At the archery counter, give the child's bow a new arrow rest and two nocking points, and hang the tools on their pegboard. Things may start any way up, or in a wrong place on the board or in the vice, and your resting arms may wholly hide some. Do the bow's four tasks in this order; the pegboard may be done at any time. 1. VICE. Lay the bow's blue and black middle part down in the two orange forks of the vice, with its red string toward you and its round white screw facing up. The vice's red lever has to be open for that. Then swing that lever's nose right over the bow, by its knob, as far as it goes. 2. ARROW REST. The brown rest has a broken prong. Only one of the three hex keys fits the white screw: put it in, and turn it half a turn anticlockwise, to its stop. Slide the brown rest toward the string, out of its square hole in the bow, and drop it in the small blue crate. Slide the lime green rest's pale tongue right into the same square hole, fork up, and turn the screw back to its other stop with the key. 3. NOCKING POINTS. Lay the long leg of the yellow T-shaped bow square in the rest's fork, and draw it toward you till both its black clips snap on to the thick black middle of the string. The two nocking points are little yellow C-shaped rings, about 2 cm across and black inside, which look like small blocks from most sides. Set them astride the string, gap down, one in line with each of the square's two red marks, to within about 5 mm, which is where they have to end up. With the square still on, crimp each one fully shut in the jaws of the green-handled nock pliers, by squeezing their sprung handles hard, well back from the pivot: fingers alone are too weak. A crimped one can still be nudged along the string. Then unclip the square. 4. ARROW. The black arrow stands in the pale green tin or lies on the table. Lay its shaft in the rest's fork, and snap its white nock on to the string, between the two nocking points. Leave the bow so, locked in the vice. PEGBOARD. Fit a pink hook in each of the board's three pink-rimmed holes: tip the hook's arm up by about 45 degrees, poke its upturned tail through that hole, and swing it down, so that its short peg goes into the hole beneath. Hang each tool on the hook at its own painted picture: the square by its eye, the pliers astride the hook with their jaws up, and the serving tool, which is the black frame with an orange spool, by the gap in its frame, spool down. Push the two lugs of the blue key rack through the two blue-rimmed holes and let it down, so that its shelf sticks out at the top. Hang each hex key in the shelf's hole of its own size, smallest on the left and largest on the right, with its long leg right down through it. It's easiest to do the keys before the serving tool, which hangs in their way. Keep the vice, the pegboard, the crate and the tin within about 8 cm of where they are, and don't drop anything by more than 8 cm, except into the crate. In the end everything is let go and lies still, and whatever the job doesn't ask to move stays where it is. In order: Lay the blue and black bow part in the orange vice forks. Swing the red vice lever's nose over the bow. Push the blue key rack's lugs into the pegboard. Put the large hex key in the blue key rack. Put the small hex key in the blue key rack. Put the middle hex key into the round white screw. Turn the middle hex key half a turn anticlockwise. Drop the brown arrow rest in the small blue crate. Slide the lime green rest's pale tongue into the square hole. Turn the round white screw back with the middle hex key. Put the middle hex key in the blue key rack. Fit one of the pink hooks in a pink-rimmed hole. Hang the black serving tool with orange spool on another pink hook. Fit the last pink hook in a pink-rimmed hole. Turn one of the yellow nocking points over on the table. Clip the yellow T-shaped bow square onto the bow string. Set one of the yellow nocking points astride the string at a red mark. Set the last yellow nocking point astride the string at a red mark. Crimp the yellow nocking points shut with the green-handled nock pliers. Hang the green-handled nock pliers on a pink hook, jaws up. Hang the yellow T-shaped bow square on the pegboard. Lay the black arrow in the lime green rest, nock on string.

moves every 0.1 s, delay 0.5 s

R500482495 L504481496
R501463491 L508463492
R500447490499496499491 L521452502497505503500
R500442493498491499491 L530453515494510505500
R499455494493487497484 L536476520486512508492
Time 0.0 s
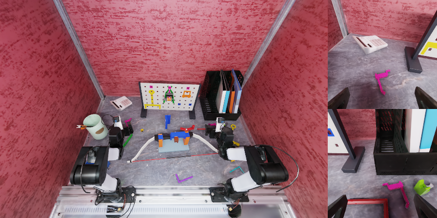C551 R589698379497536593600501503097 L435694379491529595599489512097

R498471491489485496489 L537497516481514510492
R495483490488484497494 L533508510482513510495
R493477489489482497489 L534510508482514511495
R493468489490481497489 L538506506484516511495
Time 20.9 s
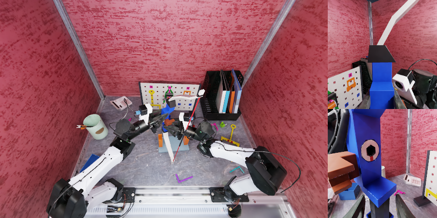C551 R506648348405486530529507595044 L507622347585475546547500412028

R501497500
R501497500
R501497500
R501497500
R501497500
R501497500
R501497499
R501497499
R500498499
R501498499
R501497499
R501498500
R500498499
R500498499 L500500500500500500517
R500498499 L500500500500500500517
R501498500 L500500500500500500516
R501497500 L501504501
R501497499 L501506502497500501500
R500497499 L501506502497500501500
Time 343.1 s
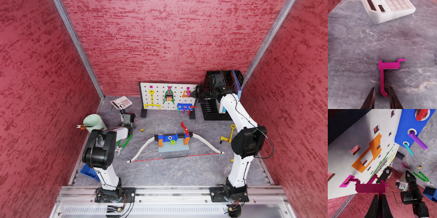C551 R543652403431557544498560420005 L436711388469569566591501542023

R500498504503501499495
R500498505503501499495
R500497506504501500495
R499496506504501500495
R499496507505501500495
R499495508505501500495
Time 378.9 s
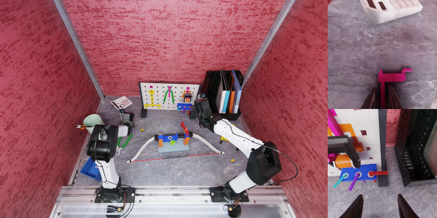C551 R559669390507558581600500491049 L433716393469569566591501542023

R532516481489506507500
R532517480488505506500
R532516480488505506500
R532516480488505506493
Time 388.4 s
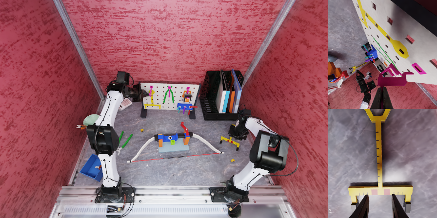C551 R622709361508599513589499454032 L480653403571557541502440580005

L501500507
L500500508
L498501509500498503497
L498501510500498503497
L498501508500498503497
L498502505
L498502504
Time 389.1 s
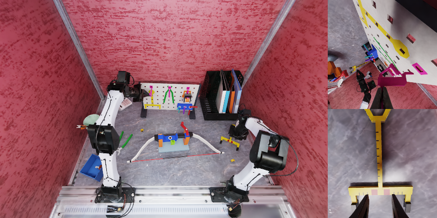C551 R622709361508599513589499454032 L481653403572557540503440580005

L497501505
L497501505
L498500505
L498501503
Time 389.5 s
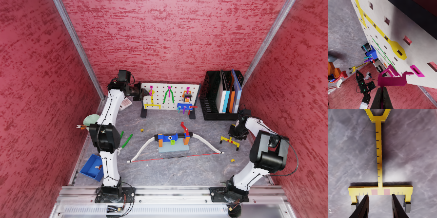C551 R622709361508599513589499454032 L481653405571558540503441581005

L499500502
hold
hold
hold
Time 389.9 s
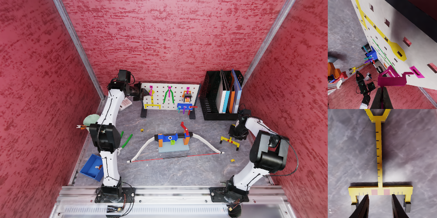C551 R622709361508599513589499454032 L481653405570559540503441581005

L500499501
L500499502501500500497
L500499503502500501497
L500499503
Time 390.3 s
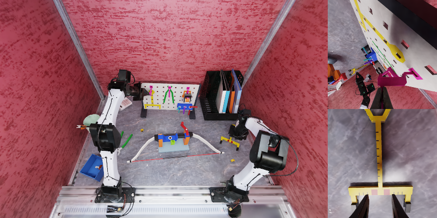C551 R622709361508599513589499454032 L481653406569559541503441581005

L501498504503500501496
L501498505504500501496
L501498505504500501496
L501497505504500501496
L501497506504500501496
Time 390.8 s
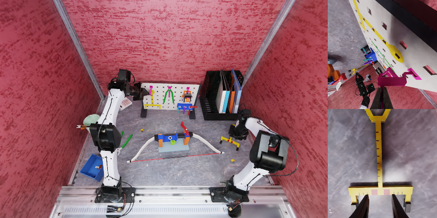C551 R622709361508599513589499454032 L480653406569559541503440580005

L501496506505500500496
L501496507505500500496
L501496507505500500496
L501497505504500501496
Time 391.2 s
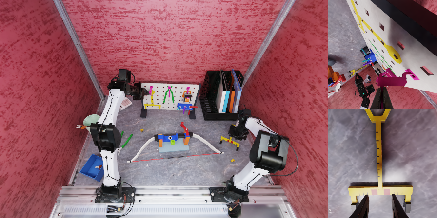C551 R622709361508599513589499454032 L480653407568559542503440580005

L501498504503500501496
L501498504503500500496
L501498503503500500496
L501498503503500500496
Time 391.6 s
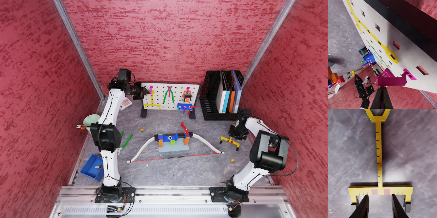C551 R622709361508599513589499454032 L481652408568559544503438578005

L500499502
hold
hold
hold
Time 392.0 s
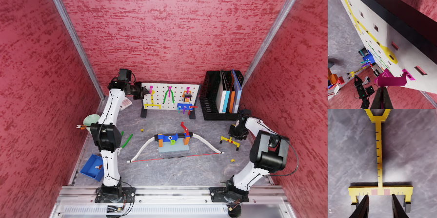C551 R622709361508599513589499454032 L481652408568559545503437578005

L500498499
L500498498
L500498498
L500498498
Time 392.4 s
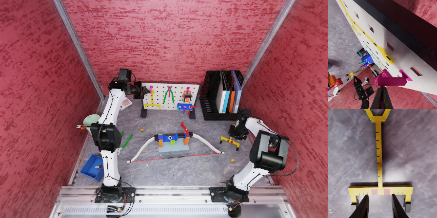C551 R622709361508599513589499454032 L481652409568558546503436576005

L500498498
L500498498
L499493505507500499496
L499488511515500498496
L498489511518500498496
L498488511518500498496
L498487511518500498496
L497486512519500498496
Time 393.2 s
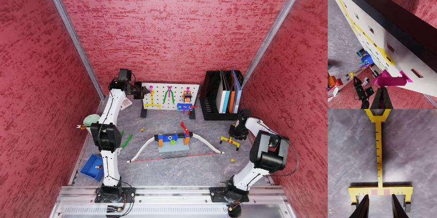C551 R622709361508599513589499454032 L481652410568557546503435576005

L498486512521500499496
L498486512522500499496
L499485512523500499496
L499484512524500499496
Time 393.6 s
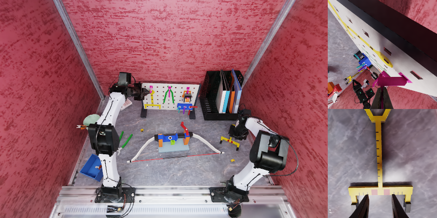C551 R622709361508599513589499454032 L481653411568552552503428569005

L499484511525500499496
L499484511526500499496
L499485510526500499496
L498487509526500499496
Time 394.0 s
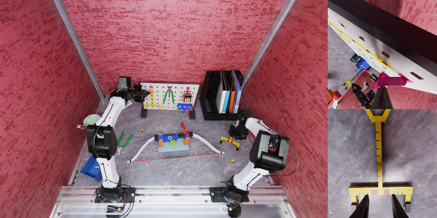C551 R622709361508599513589499454032 L481655411569545557502420560005

L498490508524500500496
L498493507522499500496
L498496506520499500496
L498498505518499500496
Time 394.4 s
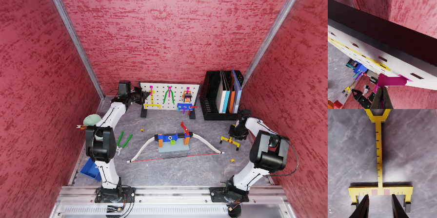C551 R622709361508599513589499454032 L481656412569534564501411546005

L499497505514500500496
L499499506512500500496
L499501506512500500496
L499504507510500500496
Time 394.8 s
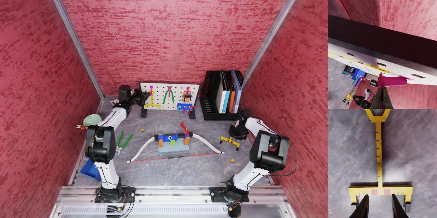C551 R622709361508599513589499454032 L481658413569522568501405530005

L499505507511500501496
L499506507512500501496
L499506508513500500496
L499505508515500500496
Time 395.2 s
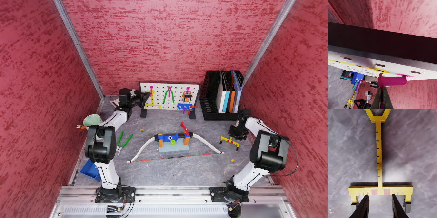C551 R622709361508599513589499454032 L481658413569515571500402520005

L499504507511500500496
L499503505508500501496
L499503504505500501496
L499503504504500501496
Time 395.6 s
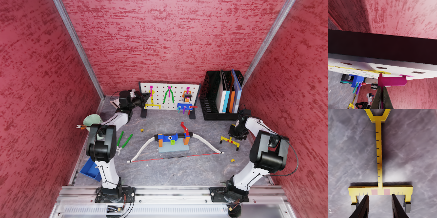C551 R622709361508599513589499454032 L481659414569509572500401512005

L499504504503500501496
L499504504503500501496
L499503504
L499502503
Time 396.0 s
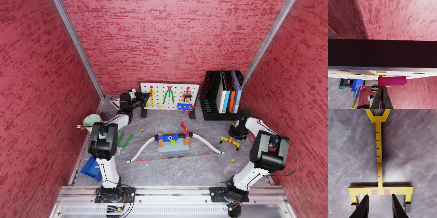C551 R622709361508599513589499454032 L481659415569503572500400504005

L499502502
L499502501
L499502501
L499502501
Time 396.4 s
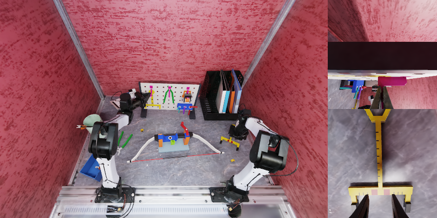C551 R622709361508599513589499454032 L481660415569502572501400501005

L500502501
L500502501
L500502501
hold
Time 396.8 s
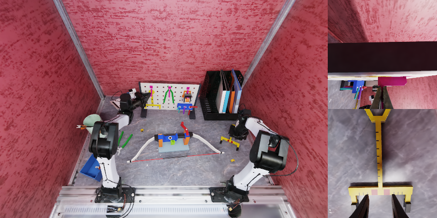C551 R622709361508599513589499454032 L481660415569501572501400500005

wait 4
L500501501499500500524
L500501501499500500524
L499501500500499500517
L499495499
L499491498
L499491499
L499492499
L499492498
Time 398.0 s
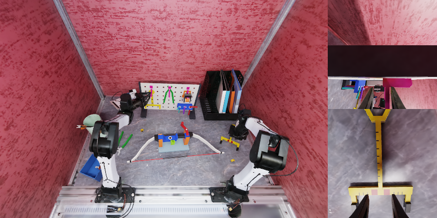C551 R622709361508599513589499454032 L481662416570503572501400503027

L500492498
L500494498
L500495497
L500496497
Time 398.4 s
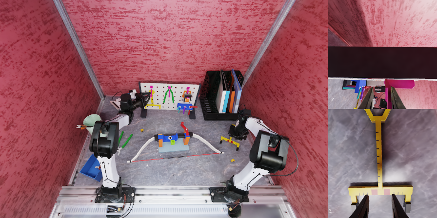C551 R622709361508599513589499454032 L481662416569503572501400503027

L501497497
L501497498
L500498499
hold
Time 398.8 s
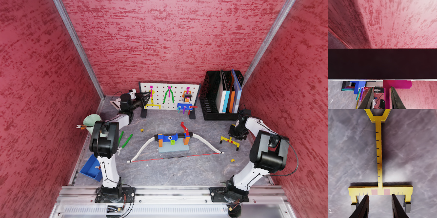C551 R622709361508599513589499454032 L481661416569502573501400501027

hold
hold
hold
L495501494
